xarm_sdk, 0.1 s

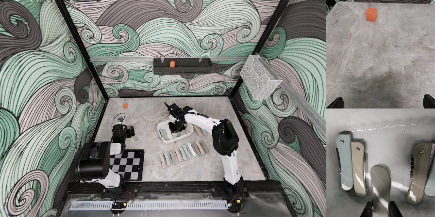R 344 -10 67, 7 23 -97, 28 -94 -20, 20. L 379 332 63, 85 9 -52, 11 -99 1, 93. Camera -125 58 876, 64 0 -76, -1 -100 -1
right.set_servo_cartesian([344.4, -9.6, 67.1, -168.3, -7.4, 15.3])
right.set_gripper_position(184)
left.set_servo_cartesian([379.3, 331.6, 63.1, 178.4, -58.8, 7.9])
left.set_gripper_position(850)

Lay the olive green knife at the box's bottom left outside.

right.set_servo_cartesian([338.5, -18.2, 124.0, -166.1, -12.8, 15.0])
right.set_gripper_position(0)
left.set_servo_cartesian([379.3, 331.6, 63.2, 178.5, -58.8, 7.8])
